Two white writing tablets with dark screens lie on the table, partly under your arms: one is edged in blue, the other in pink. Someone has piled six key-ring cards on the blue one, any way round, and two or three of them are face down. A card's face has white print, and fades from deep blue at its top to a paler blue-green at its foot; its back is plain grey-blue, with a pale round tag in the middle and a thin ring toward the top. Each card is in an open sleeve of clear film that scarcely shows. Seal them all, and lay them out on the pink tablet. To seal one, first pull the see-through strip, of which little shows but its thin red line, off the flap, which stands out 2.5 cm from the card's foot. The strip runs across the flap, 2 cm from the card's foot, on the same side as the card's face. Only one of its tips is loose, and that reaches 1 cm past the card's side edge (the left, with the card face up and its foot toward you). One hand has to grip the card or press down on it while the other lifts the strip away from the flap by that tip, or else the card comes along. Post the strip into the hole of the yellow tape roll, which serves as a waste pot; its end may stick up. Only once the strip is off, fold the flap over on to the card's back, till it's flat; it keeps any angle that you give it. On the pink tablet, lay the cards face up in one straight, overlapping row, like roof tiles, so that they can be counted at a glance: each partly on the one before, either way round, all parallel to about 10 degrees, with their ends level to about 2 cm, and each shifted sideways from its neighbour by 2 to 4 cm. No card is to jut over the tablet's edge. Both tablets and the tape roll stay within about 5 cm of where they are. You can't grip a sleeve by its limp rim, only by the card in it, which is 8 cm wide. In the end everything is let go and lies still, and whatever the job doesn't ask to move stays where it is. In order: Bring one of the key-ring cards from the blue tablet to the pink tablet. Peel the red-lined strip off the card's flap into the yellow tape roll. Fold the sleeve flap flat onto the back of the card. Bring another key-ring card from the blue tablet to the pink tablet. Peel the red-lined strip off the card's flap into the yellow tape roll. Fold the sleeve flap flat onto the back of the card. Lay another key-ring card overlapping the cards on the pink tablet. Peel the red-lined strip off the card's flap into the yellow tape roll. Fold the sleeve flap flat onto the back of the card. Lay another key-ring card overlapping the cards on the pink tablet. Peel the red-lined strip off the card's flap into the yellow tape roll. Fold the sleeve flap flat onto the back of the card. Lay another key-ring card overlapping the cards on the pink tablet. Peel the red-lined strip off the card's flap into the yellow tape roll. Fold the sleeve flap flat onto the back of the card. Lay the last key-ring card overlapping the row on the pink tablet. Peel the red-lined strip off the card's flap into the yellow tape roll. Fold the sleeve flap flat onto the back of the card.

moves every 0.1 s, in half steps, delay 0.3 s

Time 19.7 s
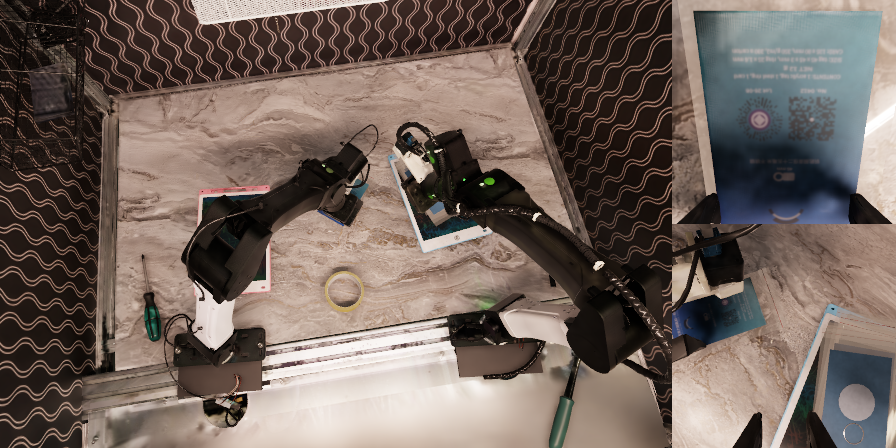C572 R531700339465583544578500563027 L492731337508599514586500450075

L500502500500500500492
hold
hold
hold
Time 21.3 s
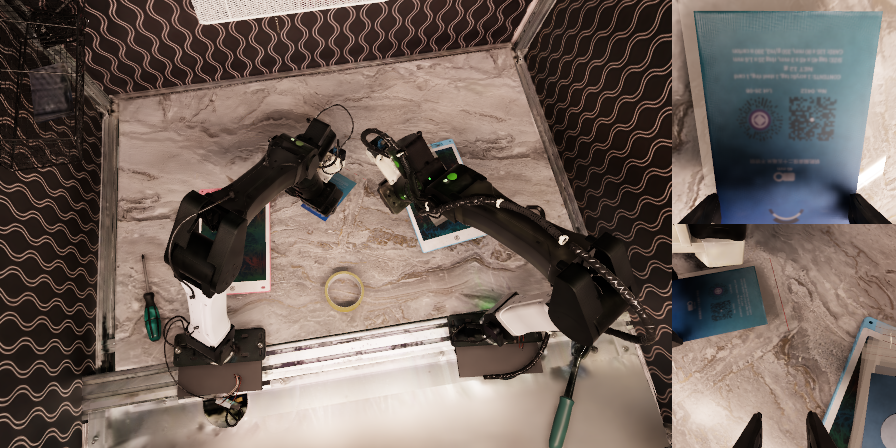C572 R518705339467586540577500564027 L481723337519598495580482442075

R452478519509500506500 L487454504498520475490
R467478517507500507500 L494462501499514482490
R477476517507502507500 L496468499497514483490
R482476513507502507500 L494468501497514483490
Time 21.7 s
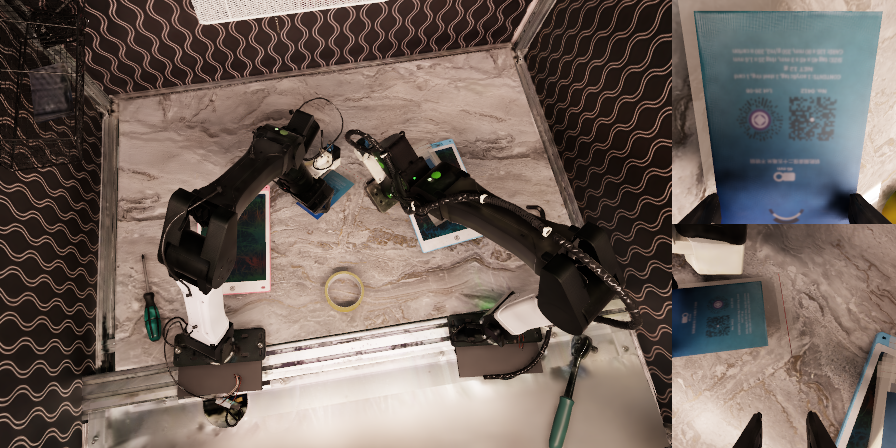C572 R512706341468586540578500563027 L479720337528595488571471436075

R482476513507500505500 L489470504497514481490
R484478514507500505500 L483470503495514481490
R484478514507500505500 L486468502495514481490
R486482510507498505500 L492470501497512483490
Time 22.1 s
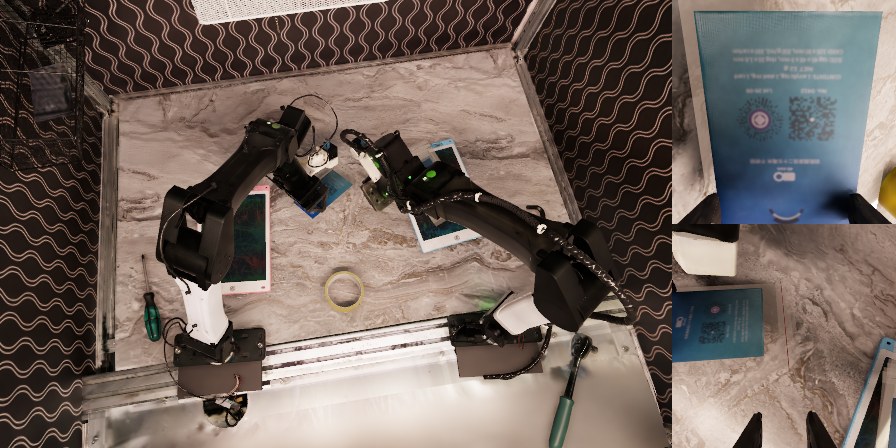C572 R511706341468585541578500562027 L477718336532593483566465433075

R489488506 L498470498498510486490
R495494503 L502472498502506488490
R498496502 L504472501502504490490
L502474502504502490490
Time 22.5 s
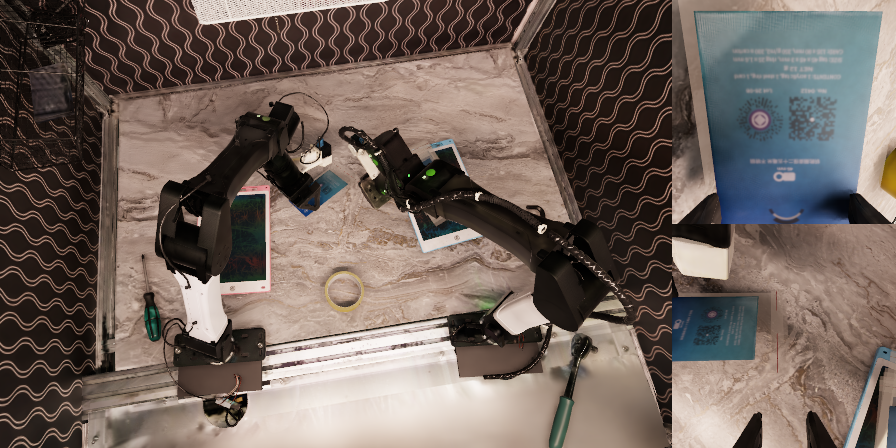C572 R509704343466584543578500562027 L475718337535591478561460432075

L501474504503502492490
L501476504503500492490
L501478504505500495490
L502484502
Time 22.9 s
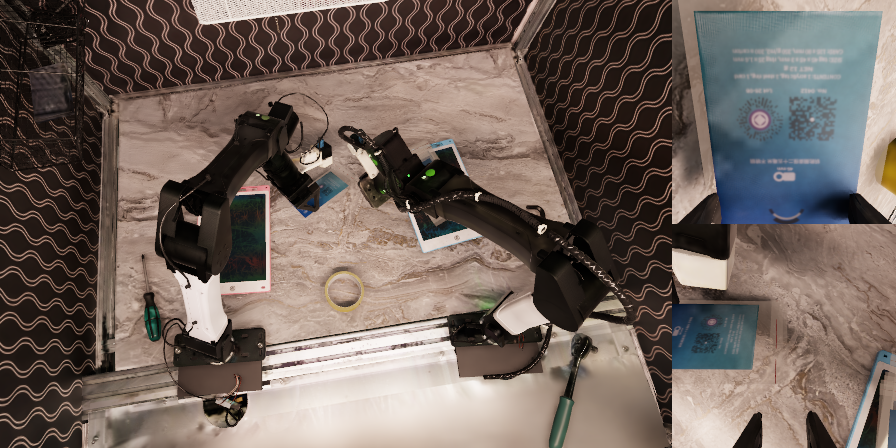C572 R509703343465583543578500562027 L475717336537590476559458431075

L502486500
L500488502
L500490502
L500494500
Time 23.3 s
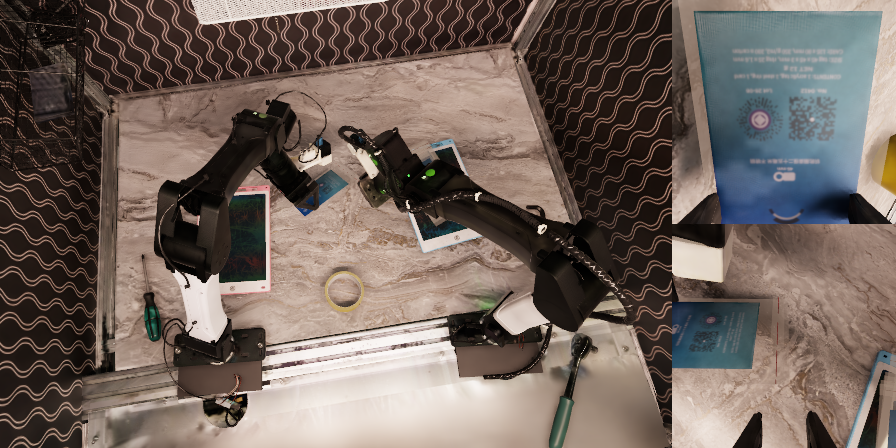C572 R509703343465583543578500562027 L475716337539589476558457431075

hold
hold
hold
hold
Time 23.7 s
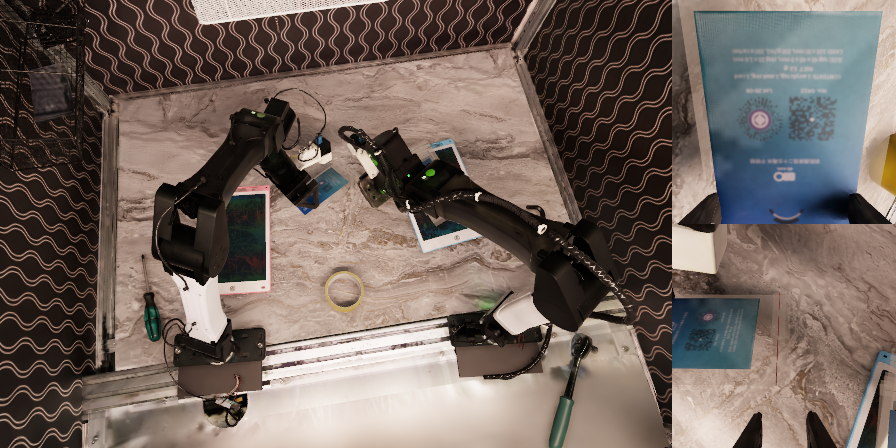C572 R509703343465583543578500562027 L475714337539589478557458430075

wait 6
R491510505
R484518510502502498500
R480526513
R482532513
R488530512
R490524513
R490522513
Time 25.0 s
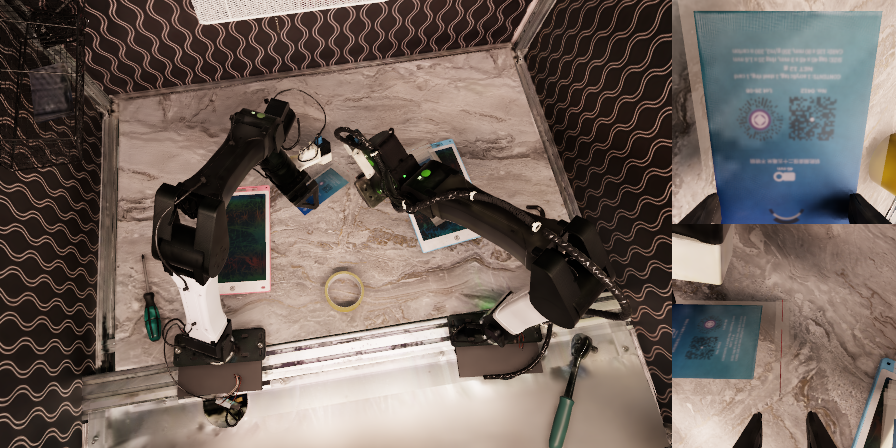C572 R507705344465583544578499563027 L475714337539589478557457430075

R492524513
R492526511
R494522509
R497516506
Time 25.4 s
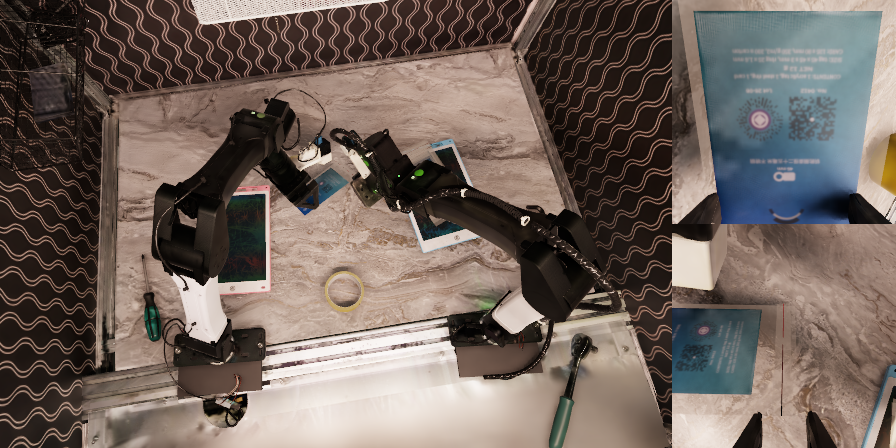C572 R505707345465583545578498563027 L475714337539589478557457430075

R499512504
R499512504
R500512502
R500512502
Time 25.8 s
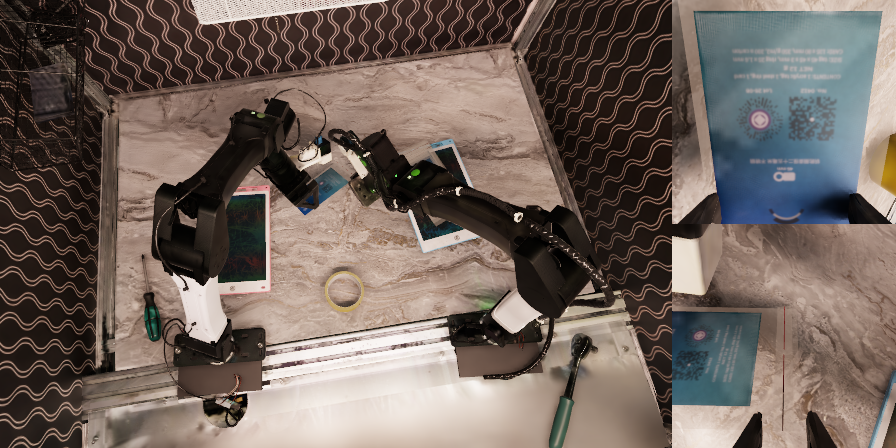C572 R504709346465582545578498563027 L475714337539589478557458430075

R502512502
R502508500
R500504500
hold
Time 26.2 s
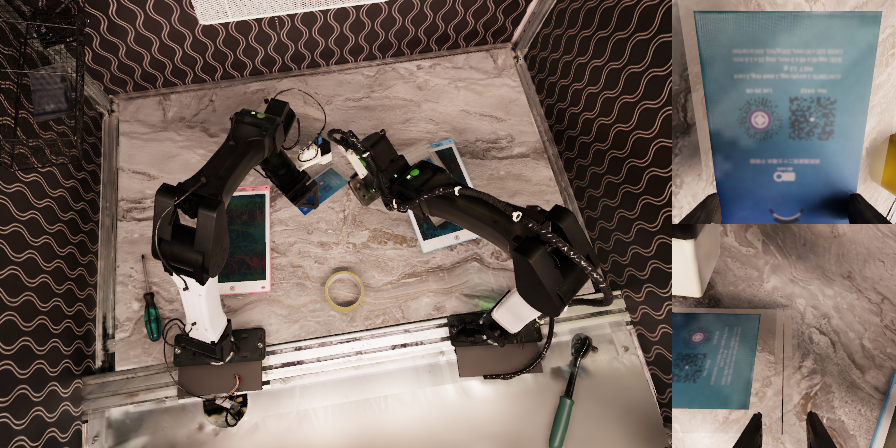C572 R504709346466583545578498563027 L475714337539589478557458430075

hold
R500502498500500500495
R500500498500500498495
R500502498500500498494
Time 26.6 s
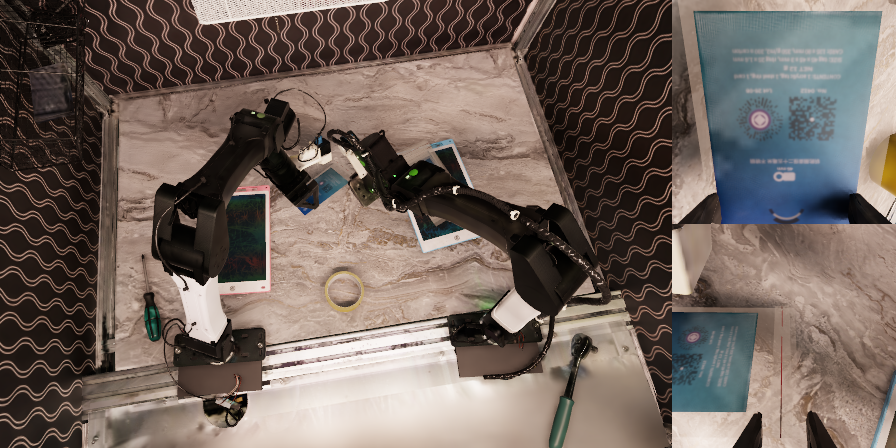C572 R504710347466583545578498562027 L475714337539589478557458430075

R500502498500500498494
R502502500500500500494
R502502500500500500494
R502500500500500500494
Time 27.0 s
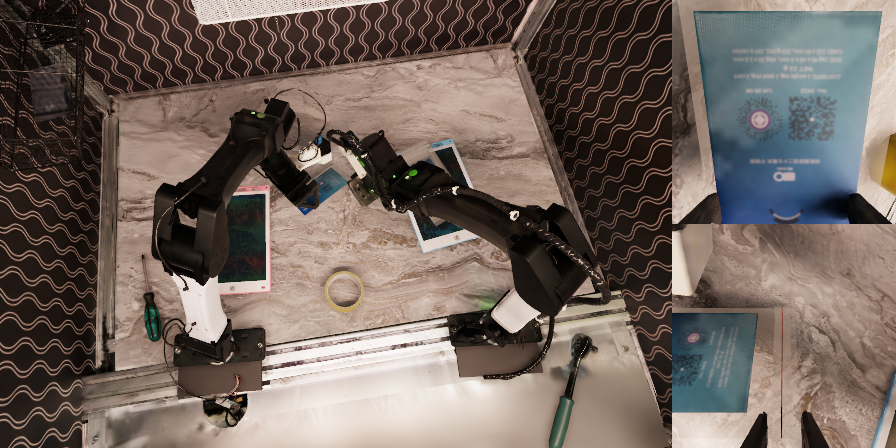C572 R504710347467583545578498562020 L475714337539589478557458430075

R502500500500500500495
hold
hold
hold
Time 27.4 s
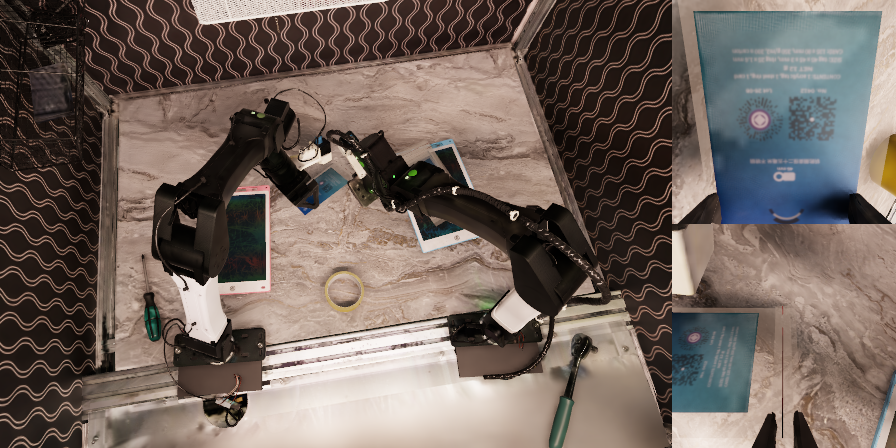C572 R504710347467583545578498562011 L475714337539589478557458430075

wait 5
R495488507
R488474514
R480448523
R478430525
R484428489498500500500
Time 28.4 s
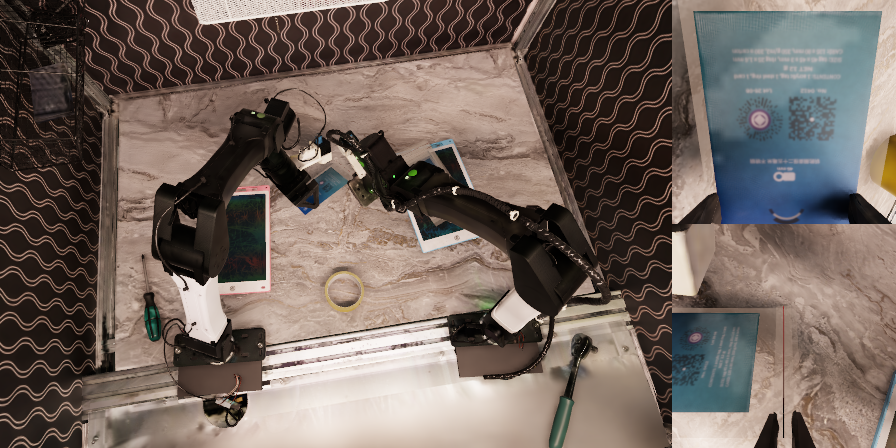C572 R504709347467583545578498562010 L475714337539589478557458430075

R487428455500500502500 L498506500
R490438440500500502500 L498508500
R489438421 L498508502
R485440404499498508500 L498510510
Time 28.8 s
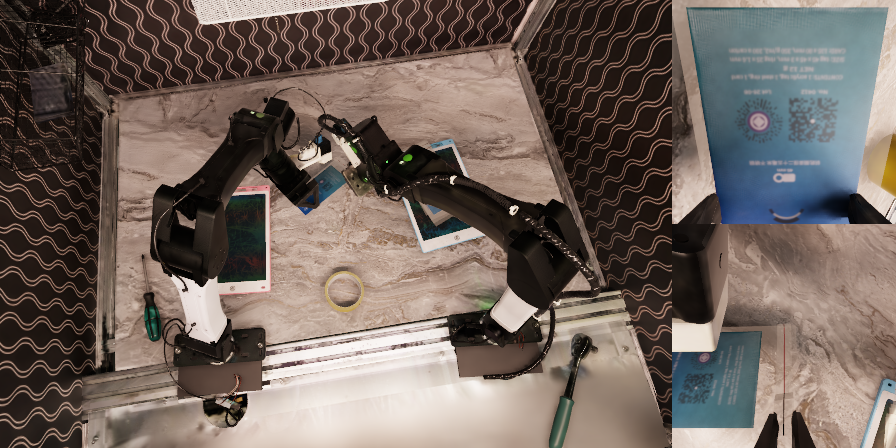C572 R502704349470585544579497562010 L475713337540589479557457429075

R486448388496496510500 L495512519504494503490
R484458400492494509500 L494512527505490505490
R484468386488490510500 L492514539510486504490
R489474383487490508500 L494512539510488502490
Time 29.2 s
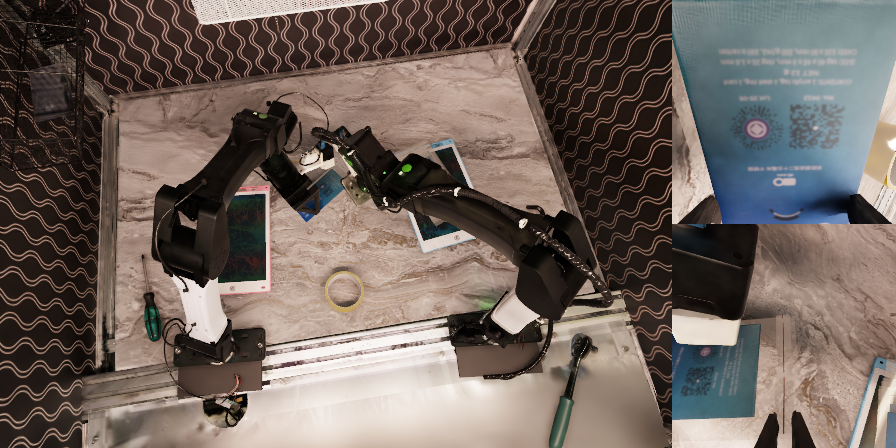C572 R503700343474584547581492559010 L476712332540587472552453429075

R507492394488500500500 L502504512
R514500427490504496500 L509500495499504496490
R516500430492504497500 L510496489497506495490
R520498426495506495500 L510492489497506495490
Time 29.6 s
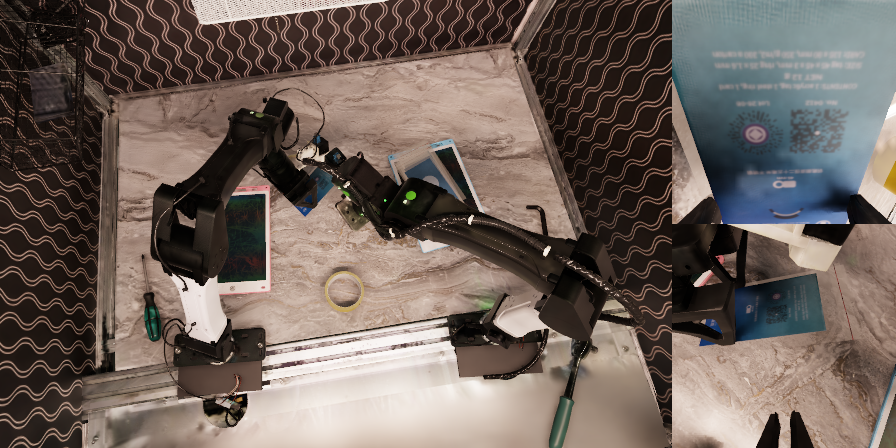C572 R498694327467584543577497564009 L474715338538590480560459431075

R519492408495506495500 L508492491497506495490
R517490432496504497500 L506494491497506495490
R520492436497508495500 L505494493499504496490
R525496433497508493500 L503496492
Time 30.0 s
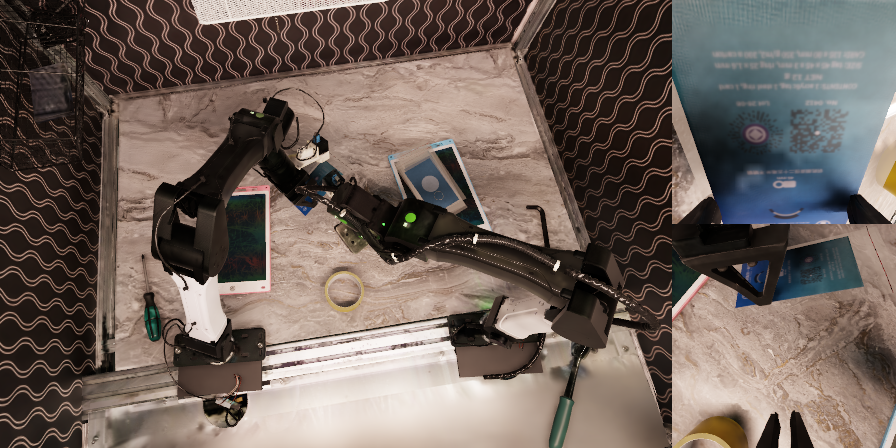C572 R498695315468586540576499565009 L474715338538590480560459431075

R524496415497508493500 L503496496
R521496433499506496500 L501498496
R526496439499508496500
R526496437499510494500
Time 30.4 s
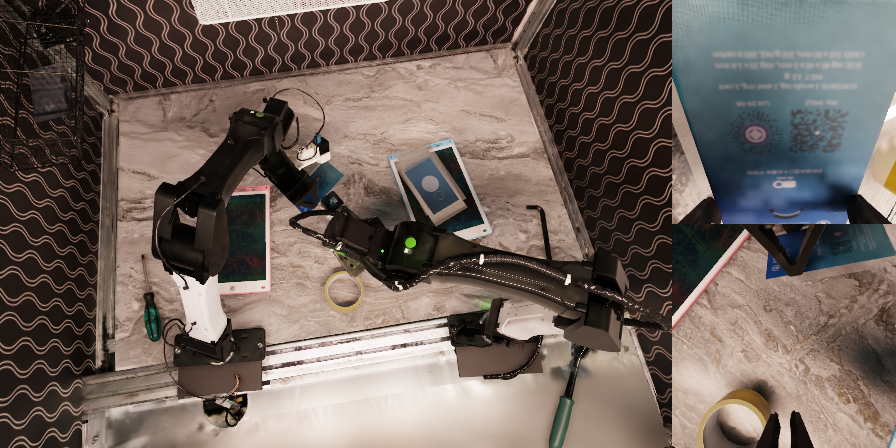C572 R497693303468587538576499565009 L474715337539589478558458431075

R525496421499508494500
R521514418497506493500
R519530430499508496500
R519532459501510496500
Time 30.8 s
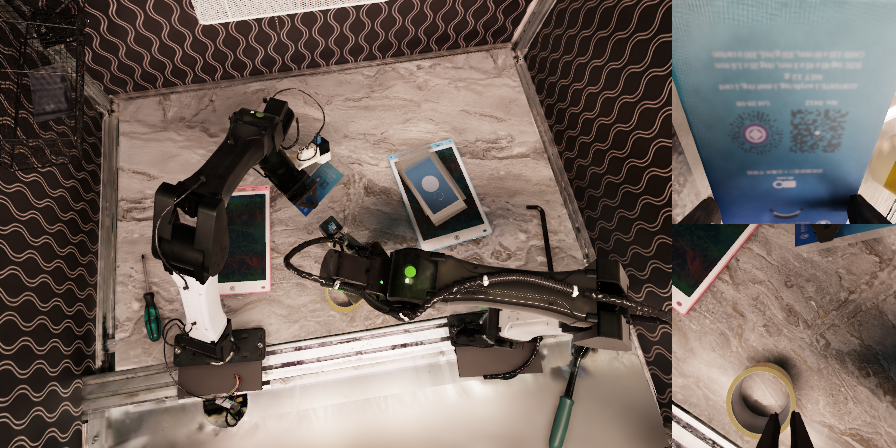C572 R497693291469588536576500565009 L474714337539589478558457431075

R517548484503510496500
R507550505502510498500
R502554512504508499500
R498542512504506501500 L502496502
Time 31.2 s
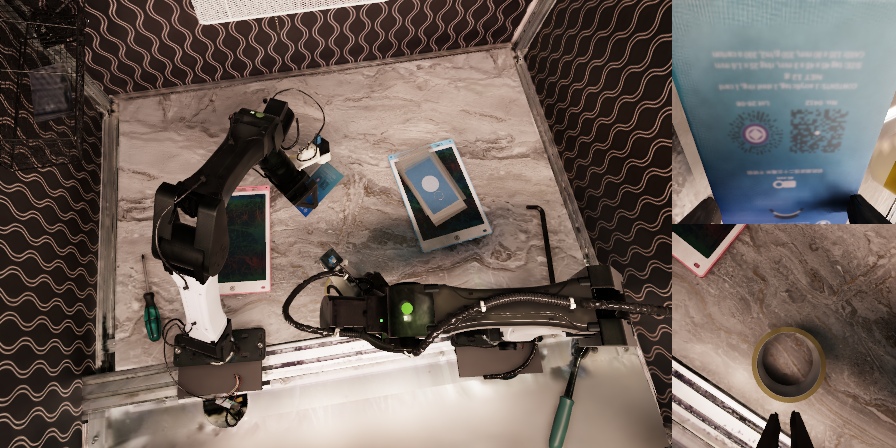C572 R498697279471589534575500566009 L474715337539589478558457431075

R496534513 L502496502
R496528513 L502496502
R497526516 L500496502
R499526516 L499496504
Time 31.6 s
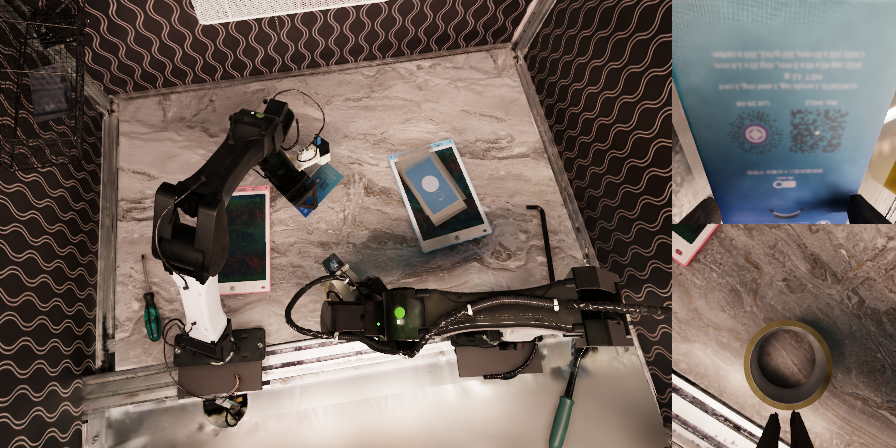C572 R499704279472590534577499564008 L474715337539589477558457431075

R502524514 L499496504
R504524515 L500496502
R504524515
R506524515503500494500
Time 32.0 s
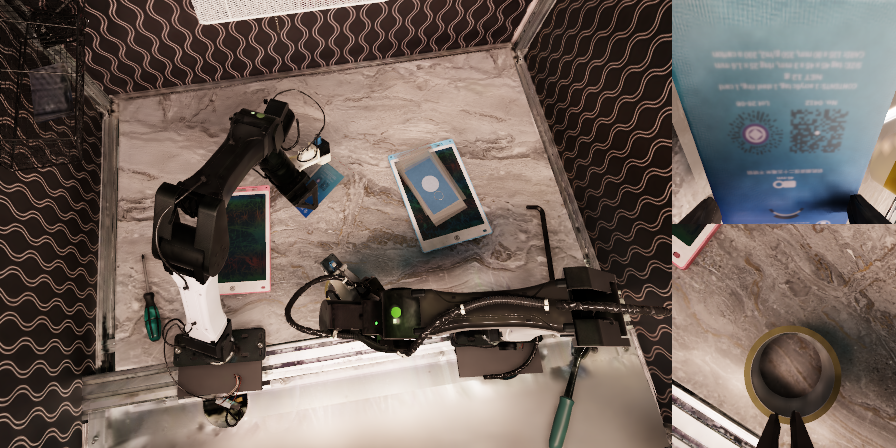C572 R497708280471589535577501564008 L474715337539589477558457431075

R506518511503500494500
R509512510503500494500
R509510506503498494500
R511510506503498494500
